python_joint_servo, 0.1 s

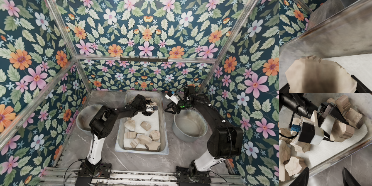R joints 6 94 83 -56 -42 -41, 356 -158 221, 20 69 -69, 85 -47 -22, 52. L joints -33 119 76 11 23 58, 432 -61 118, 42 -76 -50, -79 -4 -62, 78. Camera -118 34 865, 69 2 -72, 4 -100 1
right.servo_j([0.100, 1.639, 1.456, -0.979, -0.730, -0.711])
right.gripper.move(0.052)
left.servo_j([-0.570, 2.076, 1.327, 0.200, 0.400, 1.017])
left.gripper.move(0.078)

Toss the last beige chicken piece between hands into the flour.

right.gripper.move(0.053)
left.servo_j([-0.577, 2.094, 1.330, 0.180, 0.375, 1.023])
left.gripper.move(0.076)
